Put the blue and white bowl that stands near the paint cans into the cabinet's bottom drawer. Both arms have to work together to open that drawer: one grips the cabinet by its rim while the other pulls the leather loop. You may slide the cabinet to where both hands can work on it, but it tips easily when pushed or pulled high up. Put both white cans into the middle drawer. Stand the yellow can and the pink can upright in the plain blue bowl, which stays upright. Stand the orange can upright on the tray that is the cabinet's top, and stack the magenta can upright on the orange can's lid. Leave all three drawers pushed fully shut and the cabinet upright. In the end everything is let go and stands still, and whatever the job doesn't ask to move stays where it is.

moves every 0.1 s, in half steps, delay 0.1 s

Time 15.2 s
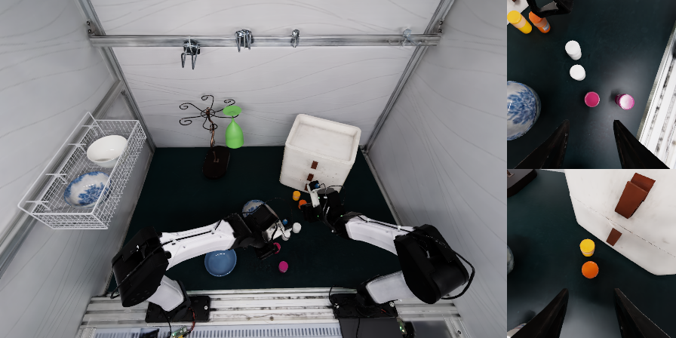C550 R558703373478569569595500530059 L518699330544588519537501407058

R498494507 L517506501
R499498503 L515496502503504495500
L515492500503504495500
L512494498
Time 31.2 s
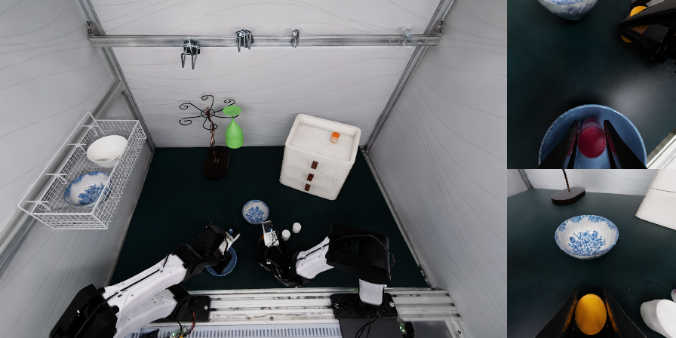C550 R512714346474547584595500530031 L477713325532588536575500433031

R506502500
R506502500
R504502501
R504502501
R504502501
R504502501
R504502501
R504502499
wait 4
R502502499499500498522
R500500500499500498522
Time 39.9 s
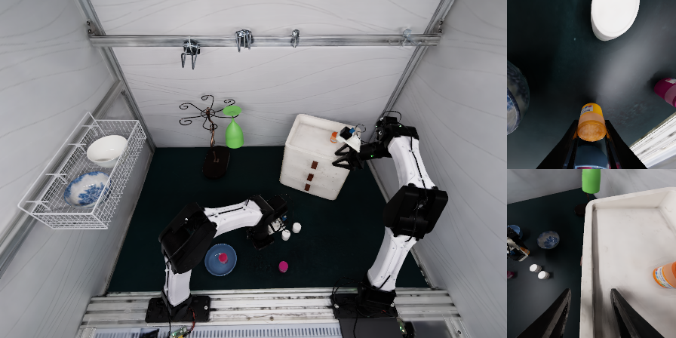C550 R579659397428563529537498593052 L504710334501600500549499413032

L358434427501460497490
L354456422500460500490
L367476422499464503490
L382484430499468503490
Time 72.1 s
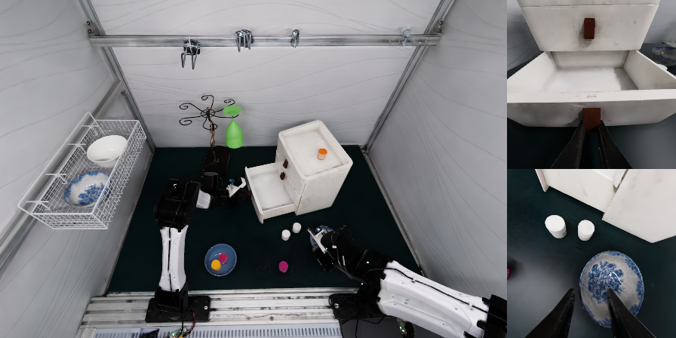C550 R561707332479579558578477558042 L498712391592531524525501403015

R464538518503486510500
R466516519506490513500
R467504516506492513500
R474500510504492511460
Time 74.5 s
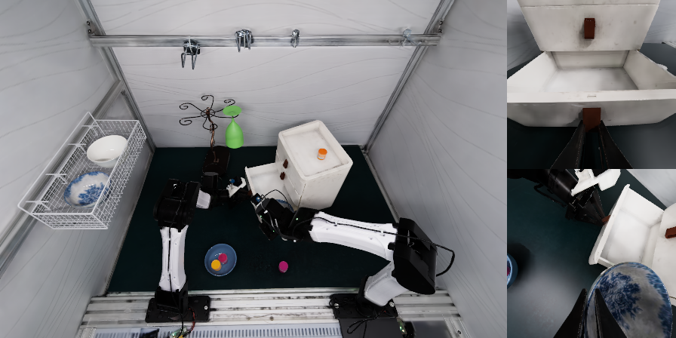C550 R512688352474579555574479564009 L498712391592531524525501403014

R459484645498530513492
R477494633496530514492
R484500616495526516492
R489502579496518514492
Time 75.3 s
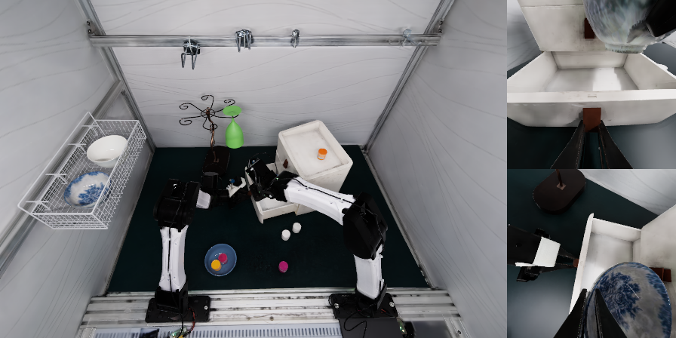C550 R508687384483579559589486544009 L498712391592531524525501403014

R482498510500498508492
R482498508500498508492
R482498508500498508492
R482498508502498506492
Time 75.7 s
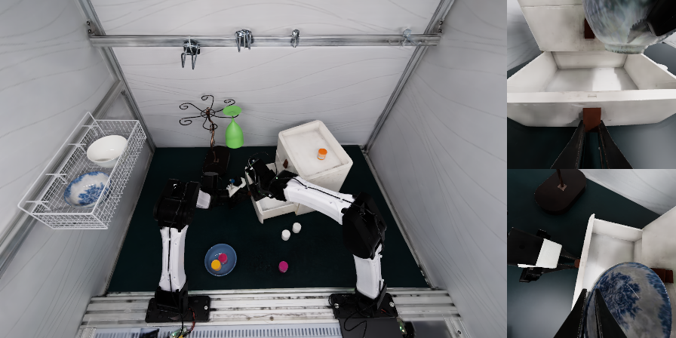C550 R507687384483579559589486544009 L498712391592531524525501403015

R483498507502498506492
R484496509502500506492
R488494508502500506492
R490492507504500505492
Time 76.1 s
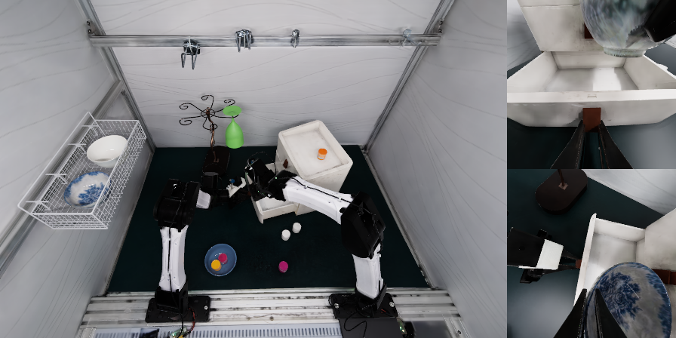C550 R506688384482580558589487545009 L498712391592531524525501403015

R493494504
R497496503
hold
hold
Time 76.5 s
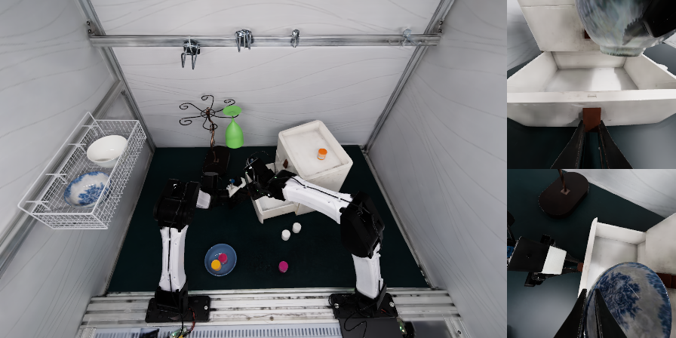C550 R505687385481578559589489544009 L498712391592531524525501403015

hold
hold
R508524498
R513546494
R517570493
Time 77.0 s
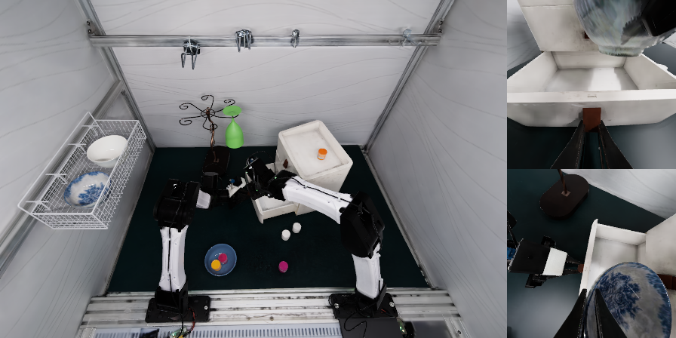C550 R505688385480578559589489544009 L498712391592531524525501403014

R520580492
R515568502
R511562507
R514548510
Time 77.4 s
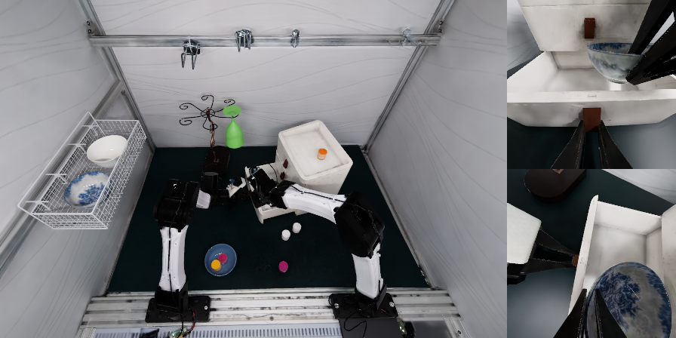C550 R508699384481579558589488544009 L498712391592531524525501403014

R520542511
R525534507
R525528507
R520522502
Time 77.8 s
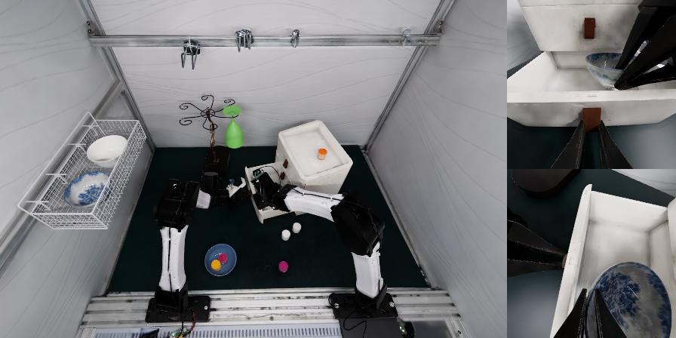C550 R511705386481578560590490543009 L498712391592531524525501403014

R512516498
R507510496
R505510494
R506510494
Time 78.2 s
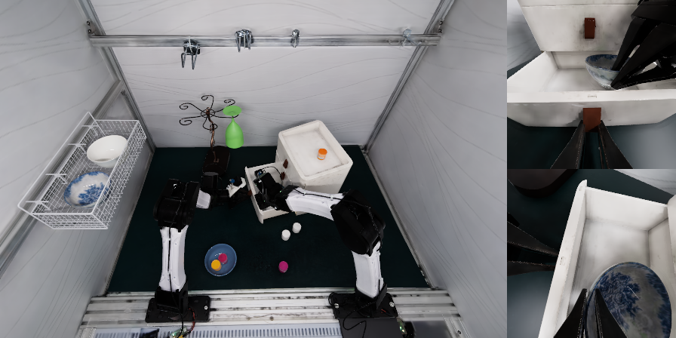C550 R512706387480578560590490543009 L498712391592531524525501403014

R508510491
R508510491
R508508493
R505502496
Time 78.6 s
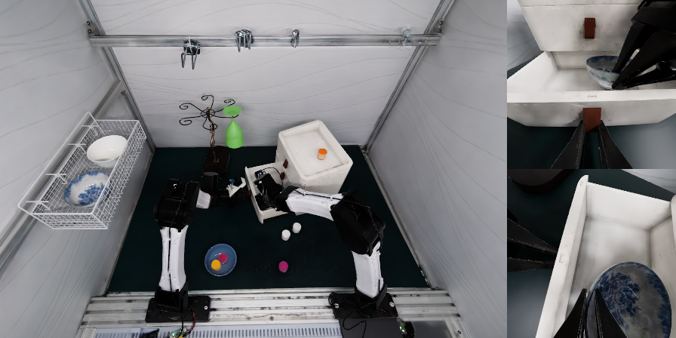C550 R513707386480578559589489544009 L498712391592531524525501403014

hold
hold
R500494500
R500494500
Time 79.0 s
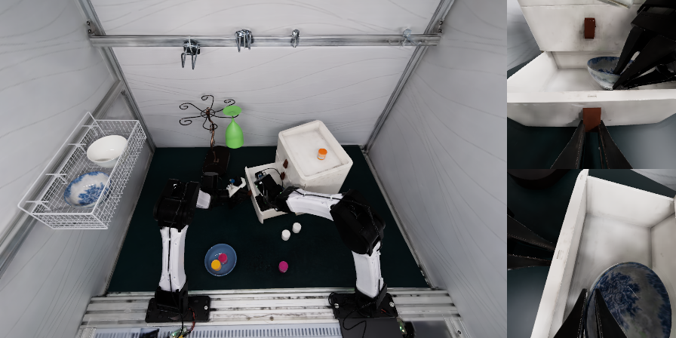C550 R513708386481579559589488545009 L498712391592531524525501403014

R498494501
R500494500
R500494500
R500494500
R500494500
R498494501501500502514
R500494500501500502512
R500494500501500502510
hold
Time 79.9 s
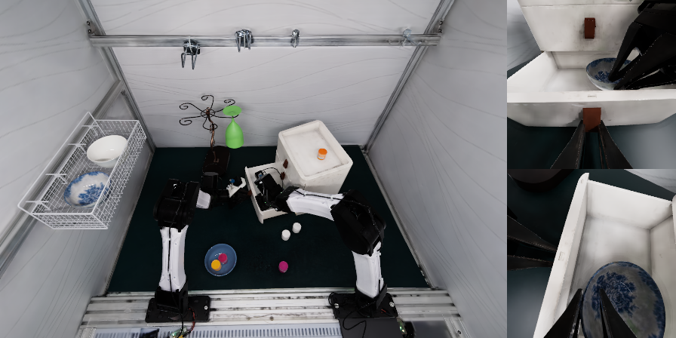C550 R513707386480578559589489544021 L498712391592531524525501403014

R501508497
R503512497
R496490495
R490466495
R483442493
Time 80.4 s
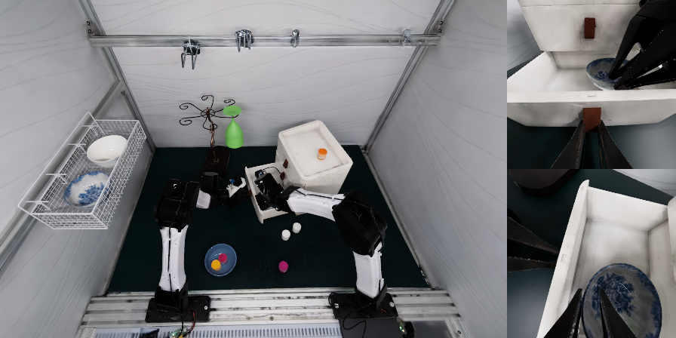C550 R513706386480578560589489545021 L498712391592531524525501403014

R477418494
R483424478501510502500 L521500506
R493444463498518501500 L539500511
R512472425495540504509 L564502518
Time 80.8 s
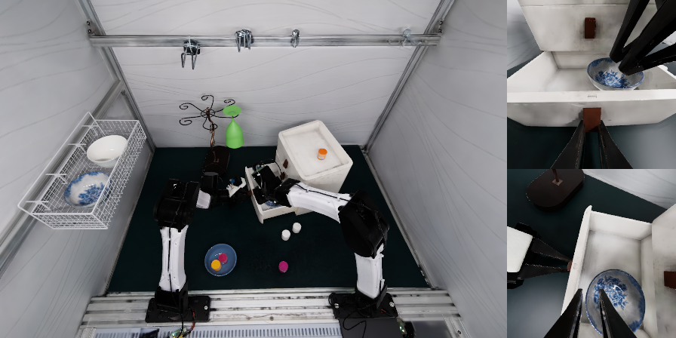C550 R510695386479577560590490544021 L498712391592531524526500403014

R527486404494558506509 L582502527
R550490384495576512525 L591502530
R570496374496588514521 L591504528
R597504380496596514531 L590504526
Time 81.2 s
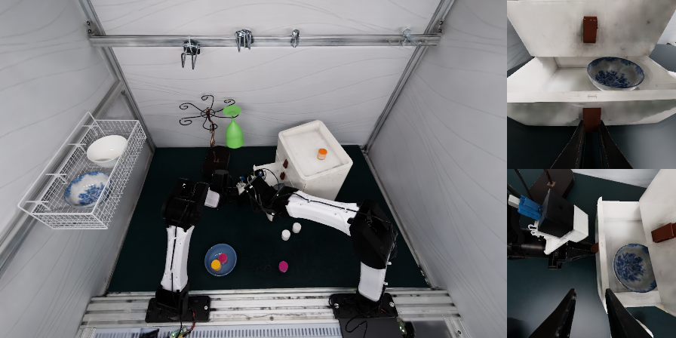C550 R510691370488578562597497523044 L509712394592532524526500403014

R612510388498602513521 L591506524
R629518403497602511521 L586506521
R639520415499600509511 L581508519
R635520435500588506506 L571508513
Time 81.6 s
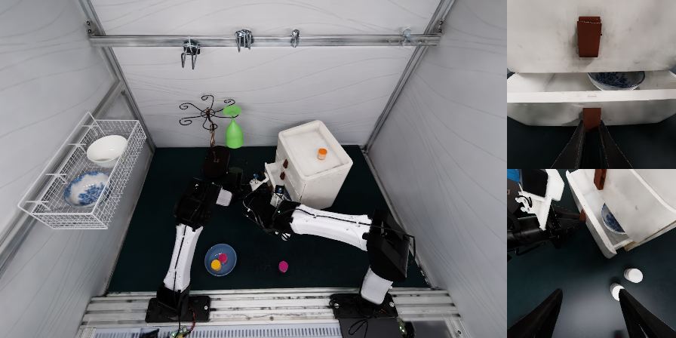C550 R522692353507580560597507479077 L523712398591532525526501403014

R625518451501578504500 L562508512
R599520473503558501500 L550508507
R578526488503544497500 L544508505
R557528501502526493500 L532510503
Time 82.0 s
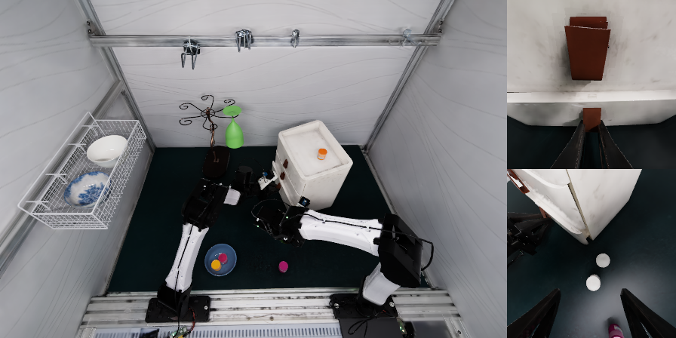C550 R537695347521582554584514447080 L531712400591532526527502404014

R540530506501514491500 L525508500
R525522507501508491500 L518510498
R518516505501504491500 L516510497
R515512502501502489500 L514510498
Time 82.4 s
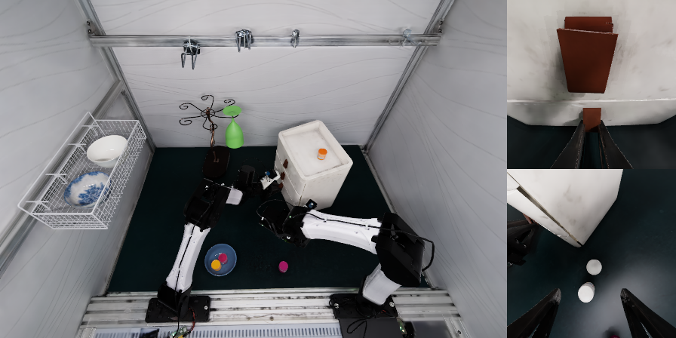C550 R541698348524582552579515440080 L533712401591532526527501404014

R518512498500502487500 L514510498
R520510498498502486500 L514510498
R522510495498502486500 L514510498
R522510495498502486500 L510508497
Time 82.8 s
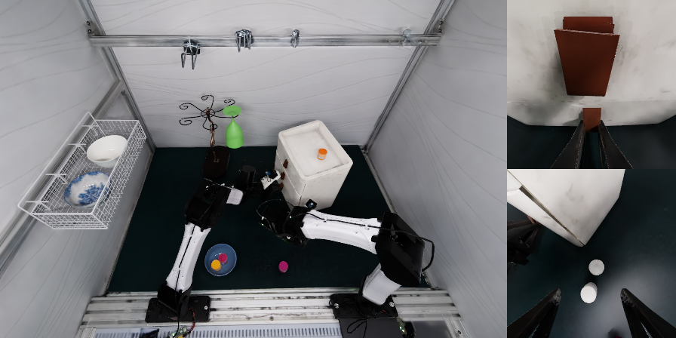C550 R541699348523582553578517440080 L534712401591532526527501404014

R522510495498502486500 L505508494
R520510496498502486500 L505508494
R517510495498502486500 L505508494
R513508496499500490500 L503508495
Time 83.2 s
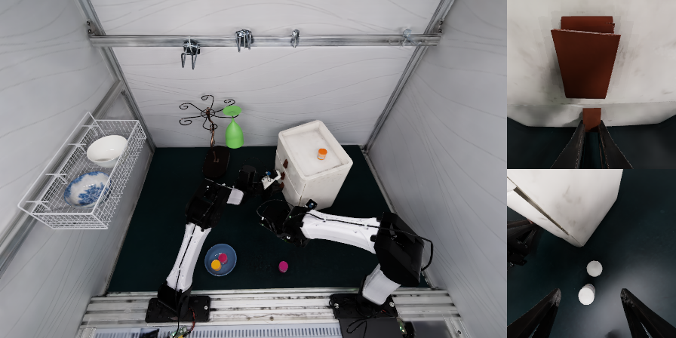C550 R542699348526581552578514440080 L534712401592531525526502403014

R508502498 L501508497
L501508497
L501508497
L499508498
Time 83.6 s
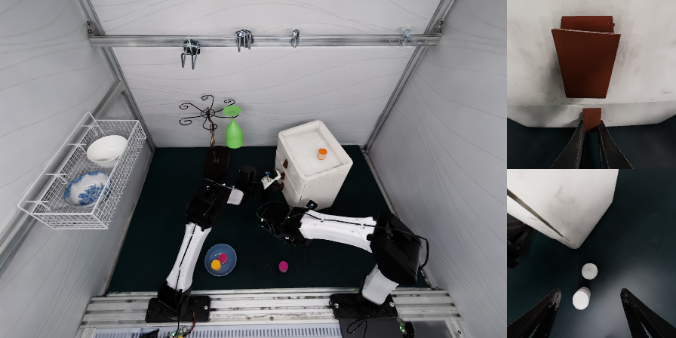C550 R544700348529580552579511439080 L534712401592530525526502403015

L497508499
L497508499
L497508499
L497508499
L497508499
L497508499
L497508499499500503540
L497508499499500503540
L503496495499502498523
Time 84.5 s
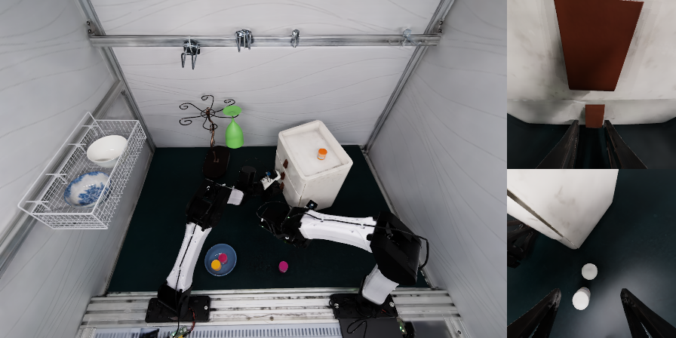C550 R544700348529580552579511439080 L533715402590534527528500404043

L507466496508506493500
L508462498508506491500
L508462498508506491500
L508462498508506491500
L487464492508506493500
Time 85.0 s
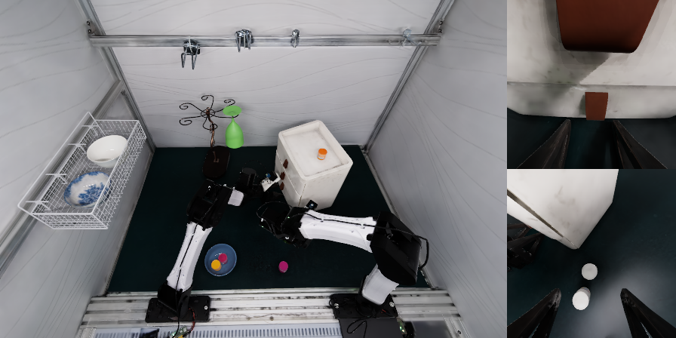C550 R544700348529580552579511439080 L533718401590535527529498404055

L465466488508506493500
L457462482507506496500
L451454490507502496500
L458420492509502495500
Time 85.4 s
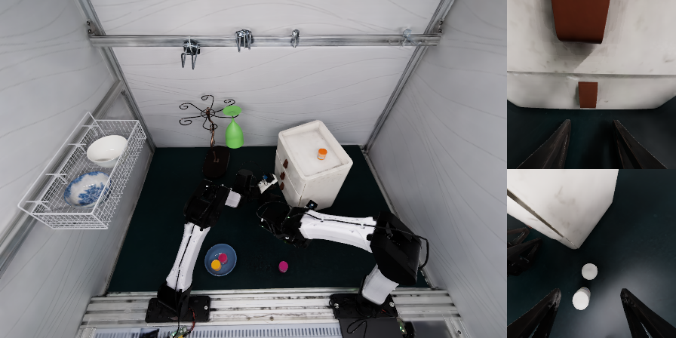C550 R544700348529580552579511439080 L529717398591535525528497404055

L467388487509502495500
L475368487507502496500
L477364486506500498500
L481402491
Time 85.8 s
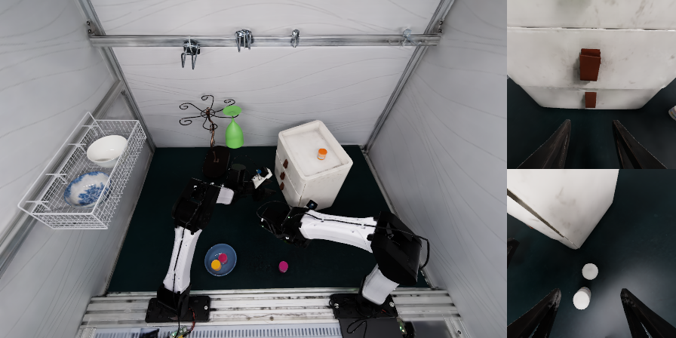C550 R544700348529580552579511439080 L524702397591532527529499404055

L483444493
L486482494493500504500
L489492497493500504500
L492484500
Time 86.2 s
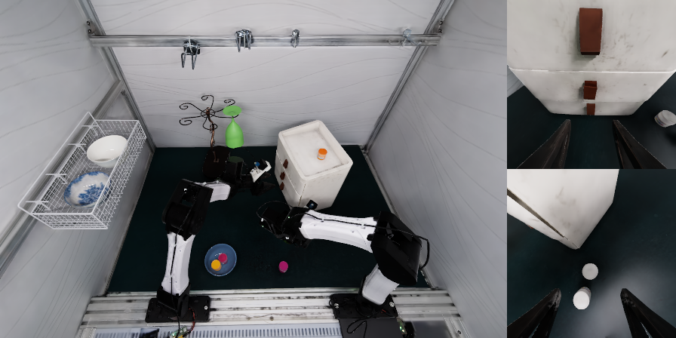C550 R544700348529580552579511439080 L522693397591532527529498404055

L494478502
L495474504
L495472506508502498500
L495470506508502498500
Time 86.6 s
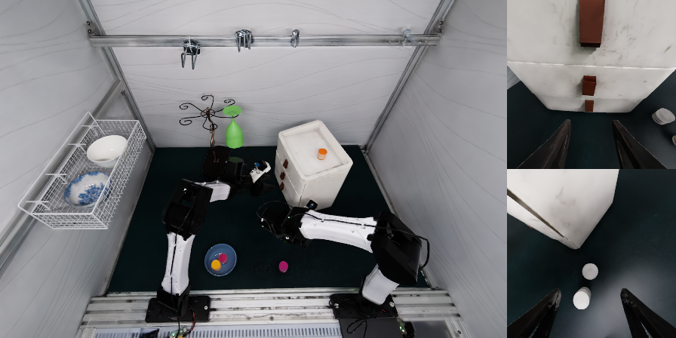C550 R544700348529580552579511439080 L521695396590534526529496405055

L495470506508502498500
L497472505508502498500
L501474504506502498500
L503482503
L503494501
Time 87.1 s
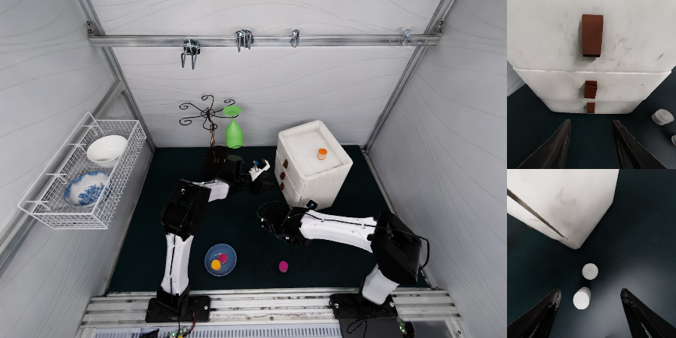C550 R544700348529580552579511439080 L521691397591532527529498404055

hold
L499506498
L500506500
L500504500
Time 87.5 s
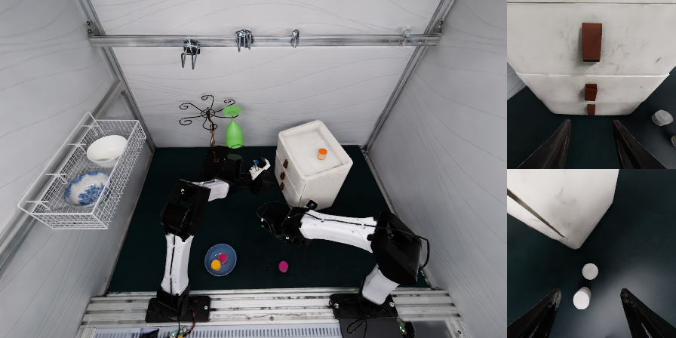C550 R544700348529580552579511439080 L521691397591532527528499404055

L500504500
L500504500
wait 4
R504518507 L530516503496500501500
R509538516497500499500 L561530508494500502500
R512558524 L578532515495498504500
R512568532 L584544516491498505500
R506576532 L564546516491494505500
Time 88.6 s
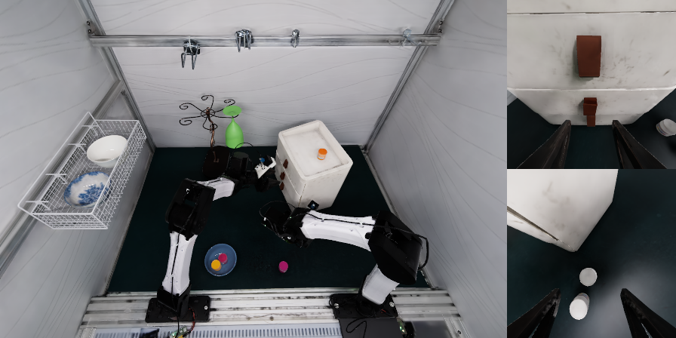C550 R546704350529580552578511439080 L529689398592531525526500404055

R504574532 L542540520491492505500
R498560526 L522538516491492505500
R494548523 L515538516493492504500
R492534515 L512538517495492504495
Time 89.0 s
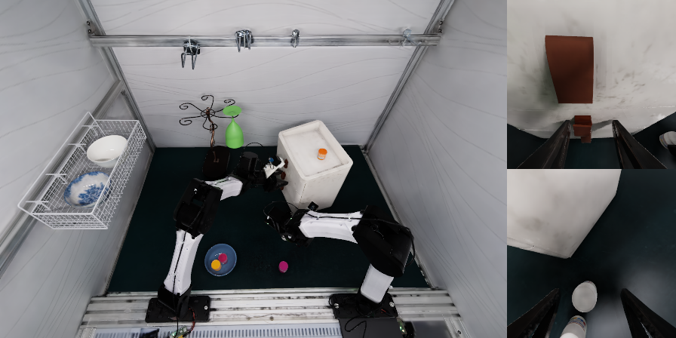C550 R548713354530580552578511438080 L536690398592532523525498403055

R492528509 L512538517497490503495
R497524503496498499495 L513538515497492505492
R500524500495500497495 L512538513497492505492
R501522497495500497492 L514538510497492505492
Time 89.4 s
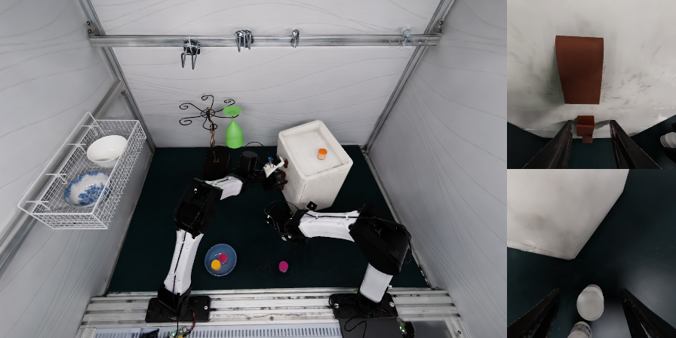C550 R547714356528580553579513439077 L535690400592532524526497403046

R501522497495500497492 L513538507497494503492
R501520497495500497492 L514538504497494505492
R503520497495500497492 L514536504497494505492
R503518497495500497492 L514534504497494505492
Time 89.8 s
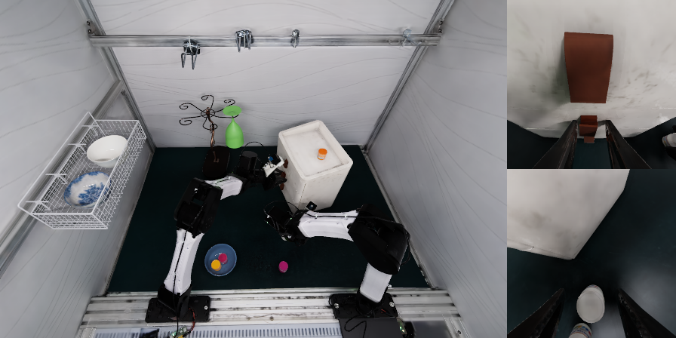C550 R547715356528580553579512439066 L535691400592532524526497404035

R501510497497500499492 L514534504497494505492
R499504498497500499492 L513532502497494505492
R498500501500500500492 L513532502497494505492
R500500500500500500492 L513532502499494504492
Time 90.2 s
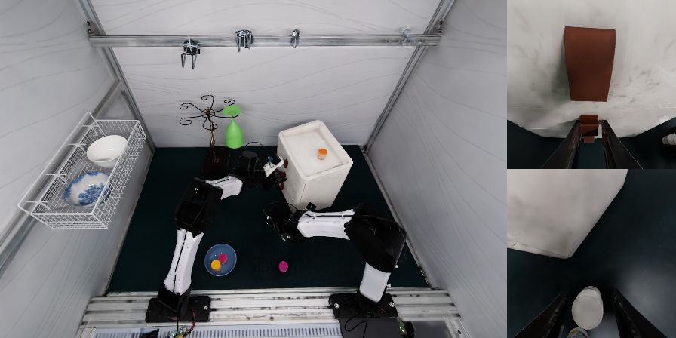C550 R548717356529581551579510439054 L535691400592532524527497404024

R498498501500500500492 L513530502499494504492
R498498501500500500492 L513530502499496504492
R498498501500500500492 L513530502499496504492
R498498501500500500492 L513528502499496504492
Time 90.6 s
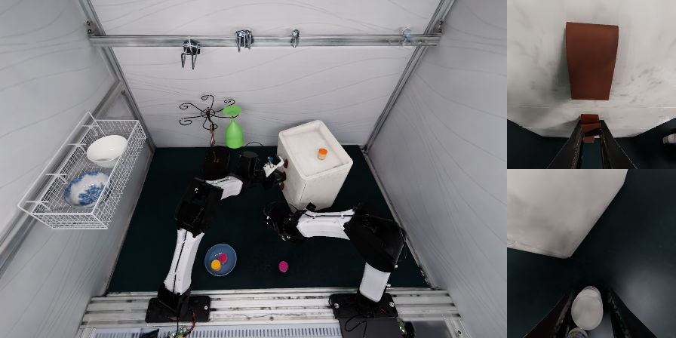C550 R548717355529581551579510439042 L535691400592532524527496404018

R498498501500500500492 L513528502499496504492
R500498500500500500492 L513528502499496504495
R500498500500500500492 L513528502499496504493
R500498500500500500492 L513528500499496504506
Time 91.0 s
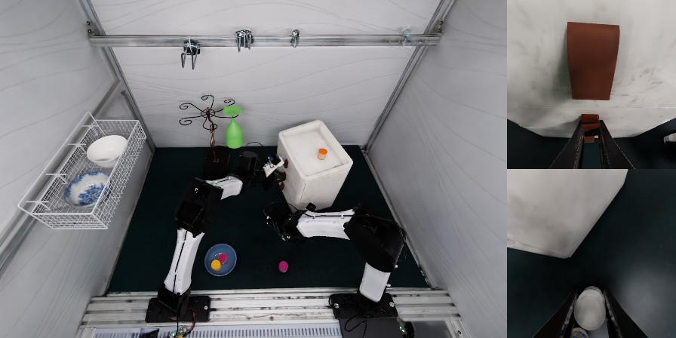C550 R548717356529581551579510439033 L535691401592532524527496404016

R500498500500500500495 L513528500499496504500
R500500500500500500495 L513530500499496504500
R497476497500500500506 L513528500499496504500
R494452494503500501500 L513528500499496504500
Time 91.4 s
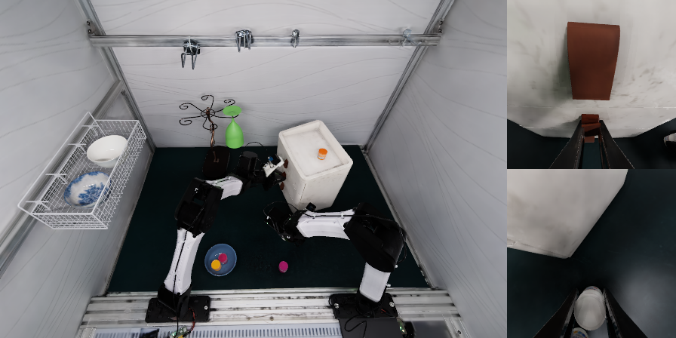C550 R548717355529581551579510439033 L535691401592532524527496404016

R505430482503492503500 L513530500499496504500
R514414472506484505500 L513528500499496504500
R527390452506468505500 L513528500499496504500
R539384436502456499500 L513530500499496504500
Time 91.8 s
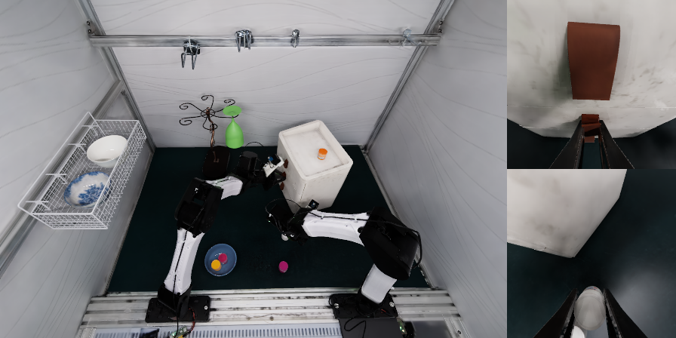C550 R548708353526581553581512442033 L535691401592532524527496404016

R520382437499448496500 L484518501501496504500
R497382449498446492500 L456506499505496503500
R462396478495446491500 L428508491503496503500
R434398504496446493500 L409510478
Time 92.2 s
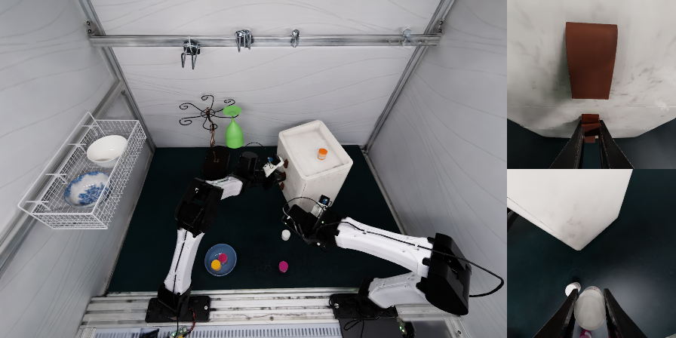C550 R550688345512580559592513463033 L535691401592531525527499404016

R415408543499444496500 L391510473
R404426568499440496500 L389510472
R402452602499436496500 L389510472
R405464624499436498500 L390510471
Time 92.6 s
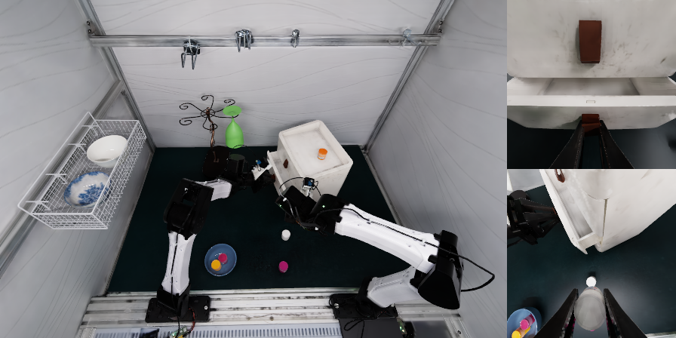C550 R538674352498581558599511488033 L522691397592531525527500404016

R409474639503438503500 L390510471
R411476645506442506500 L393510473495496504500
R423480631509452508500 L407510477495496504500
R432480618509460510500 L423510480495494504500
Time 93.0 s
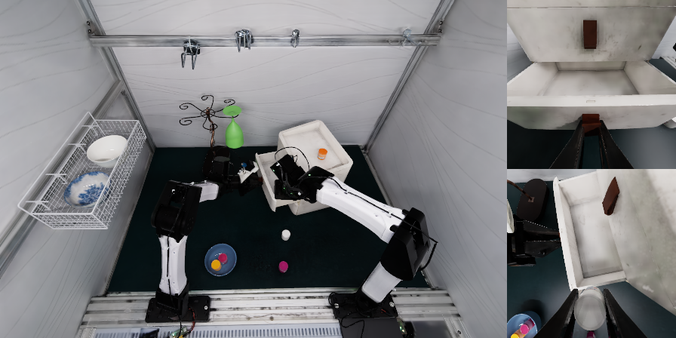C550 R528674374488584553599508511033 L509691394592530524526500403016

R446480584509468510500 L441510487495494504500
R458478561510476512500 L451508490495494504500
R468478537509482510500 L460508494495494504500
R472476530509488510500 L465508494493492504500
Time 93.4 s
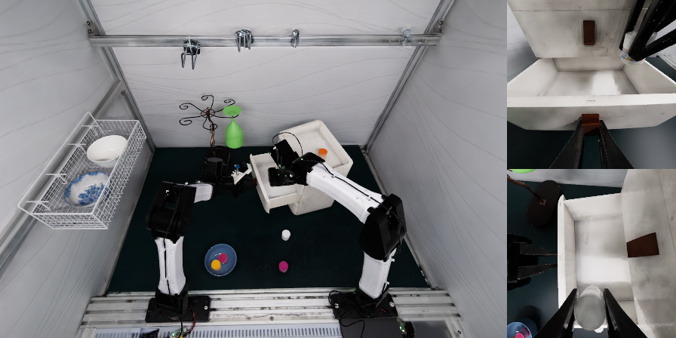C550 R523674386480584550597509523033 L504691392593529524525501403016

R476476524509492510500 L469508493492492502500
R481478519509494510500 L469510493492492502500
R484482515509496510500 L469508493492492502500
R484482515509498510500 L469508495493492504500
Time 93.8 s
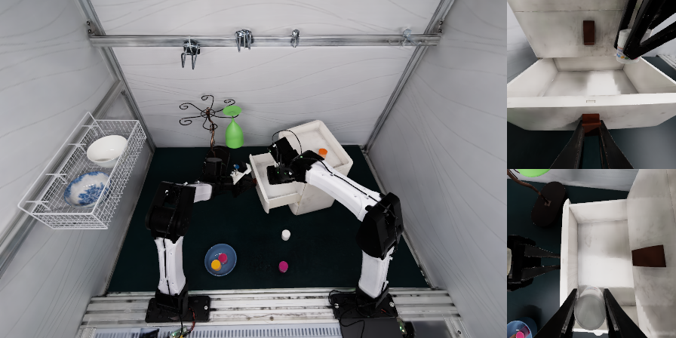C550 R522674387478584550596509527033 L504691392593529524524501403016

R486482515509498510500 L475508495493492504500
R486482515509498510500 L485508498495494504500
R488484514509498508500 L492508500497496503500
R491486511506498506500 L496508501
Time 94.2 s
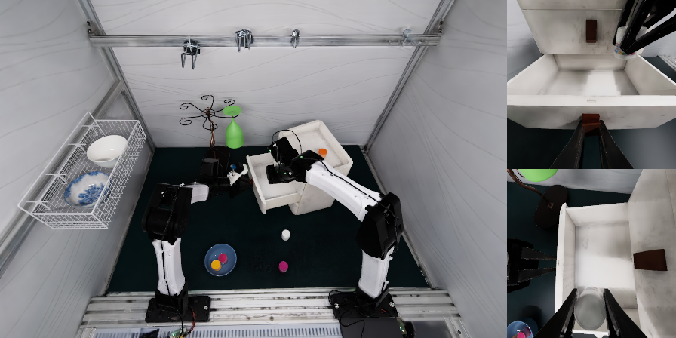C550 R521673388476583551596510528033 L500691391592530525527499404016

R495490506 L497508503
R499494503 L499508503
L499508503
L499508503
